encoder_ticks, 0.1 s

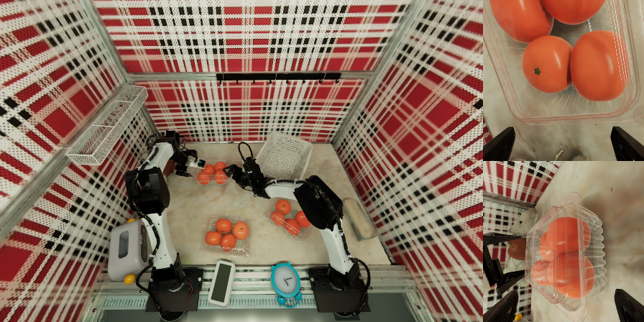R joints 40 128 80 22 -11 66, 444 111 84, 55 70 -45, 0 -53 -85, 94. L joints 7 127 109 -59 18 111, 487 312 94, 25 -29 -93, -92 23 -32, 94. Camera -51 54 796, 64 0 -77, -1 -100 0
2499,3510,2961,2296,1927,2796,94,2124,3495,3292,1381,2252,3308,94

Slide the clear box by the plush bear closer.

2520,3537,3018,2272,1947,2805,94,2110,3493,3287,1387,2249,3294,94
